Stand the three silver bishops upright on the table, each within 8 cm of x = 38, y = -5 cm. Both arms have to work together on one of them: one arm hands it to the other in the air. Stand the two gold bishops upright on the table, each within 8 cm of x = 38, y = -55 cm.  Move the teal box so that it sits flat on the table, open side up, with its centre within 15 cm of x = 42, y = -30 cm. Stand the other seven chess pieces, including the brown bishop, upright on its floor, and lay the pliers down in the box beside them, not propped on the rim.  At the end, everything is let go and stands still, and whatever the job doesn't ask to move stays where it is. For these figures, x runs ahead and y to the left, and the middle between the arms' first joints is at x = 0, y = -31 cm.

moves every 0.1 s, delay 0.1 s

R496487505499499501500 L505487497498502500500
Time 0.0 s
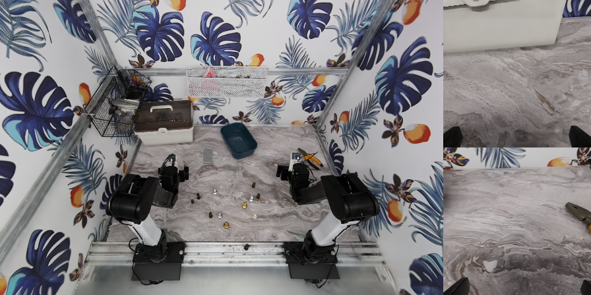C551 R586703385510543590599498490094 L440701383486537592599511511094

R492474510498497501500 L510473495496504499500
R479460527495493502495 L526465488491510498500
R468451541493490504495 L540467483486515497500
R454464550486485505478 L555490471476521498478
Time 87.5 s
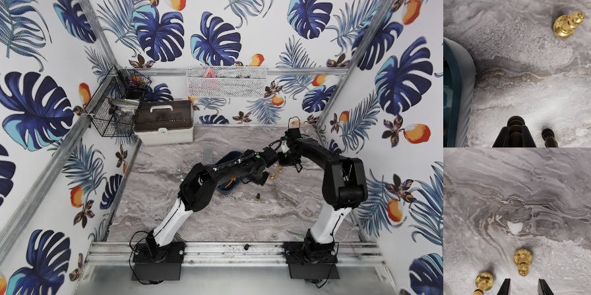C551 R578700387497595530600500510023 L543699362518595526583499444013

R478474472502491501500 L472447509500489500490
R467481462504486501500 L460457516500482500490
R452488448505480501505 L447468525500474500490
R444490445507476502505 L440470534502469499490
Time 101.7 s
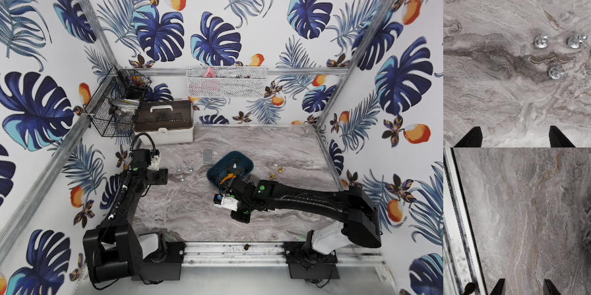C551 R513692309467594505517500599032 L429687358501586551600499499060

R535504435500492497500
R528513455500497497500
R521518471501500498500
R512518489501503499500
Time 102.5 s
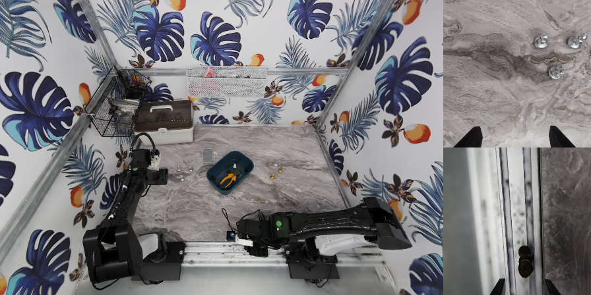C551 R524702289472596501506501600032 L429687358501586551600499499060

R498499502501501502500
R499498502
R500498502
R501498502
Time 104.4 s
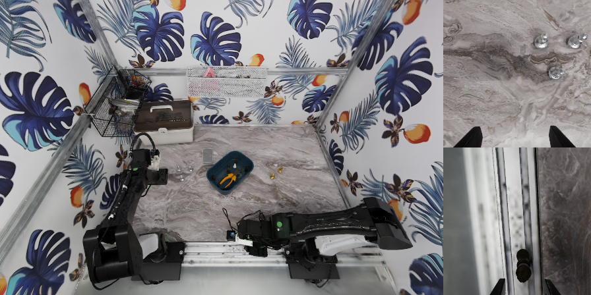C551 R524703289470595502507500600032 L429687358501586551600499499060

R496529500
R492524501
R490516501500501504500
R489506501501501505500
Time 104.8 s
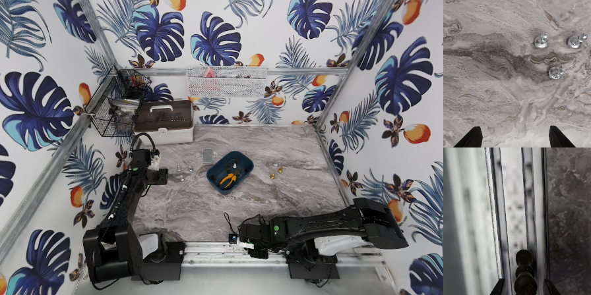C551 R527712289472596502507500600032 L429687358501586551600499499060

R490503501501500504500
R492502501
R494502500
R496503500
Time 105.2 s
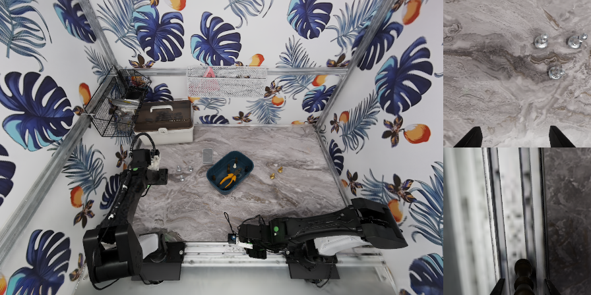C551 R525712289469595503508500600032 L429687358501586551600499499060

R497503500
R498503500
R498502500
R499501499500500500468
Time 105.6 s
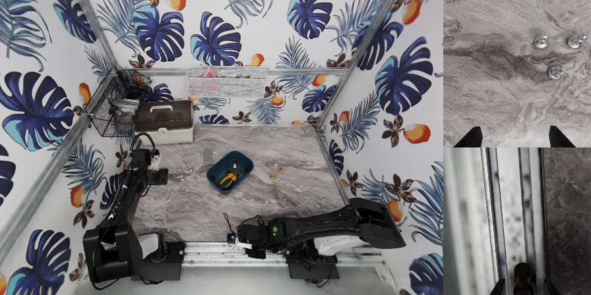C551 R524713289469595503508500600032 L429687358501586551600499499060

R500500499500500500468
R500500499500500500486
R500500500500500500487
R500500500500500500487
hold
R501491500
R501482500
R498469507499502500490
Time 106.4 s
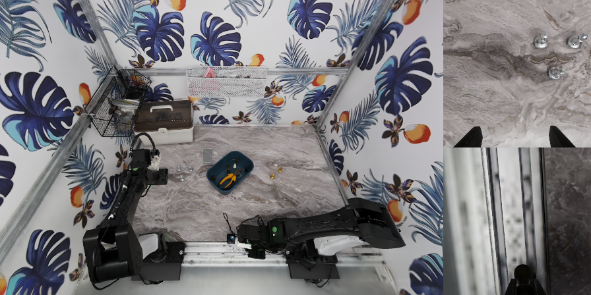C551 R525713289470595503508500600014 L429687358501586551600499499060

R493457514500504501490
R485448537500510502490
R485447555500516500490
R484450574499520499490
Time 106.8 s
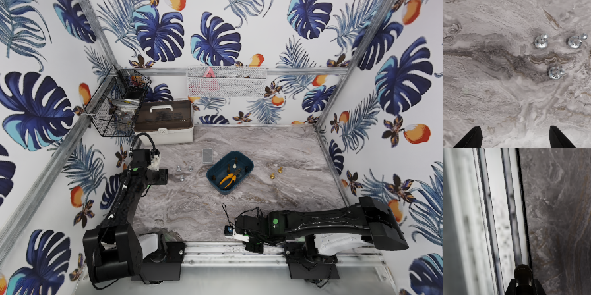C551 R520701296468595506516499599014 L429687358501586551600499499060

R482456579498521497490
R482468582497521497490
R481475582497522497490
R480485582497522498490
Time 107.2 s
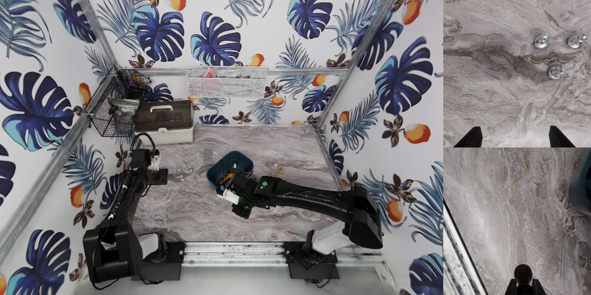C551 R512688325471594515543499590014 L429687358501586551600499499060

R479490583498523499490
R479493585498525499490
R479493586498527499490
R482493581499526500490
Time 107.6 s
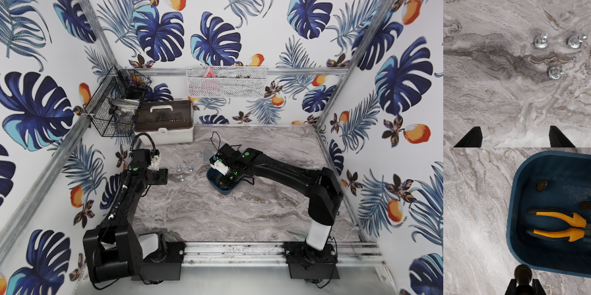C551 R503685353475595521563500577014 L429687358501586551600499499060

R486494573499525499490
R496507550497519498490
R501519532497514497490
R509530512496509496490
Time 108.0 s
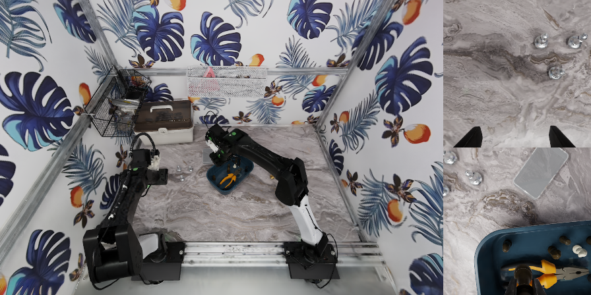C551 R495686378479594527580501560014 L429687358501586551600499499060

R507530505497505497490
R505523505499503499490
R503517506
R501508508
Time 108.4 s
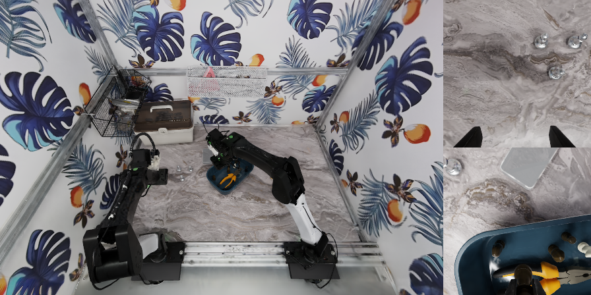C551 R496694377483596524582500558014 L429687358501586551600499499060

R501502508
R502500507
R503501506
R504501506
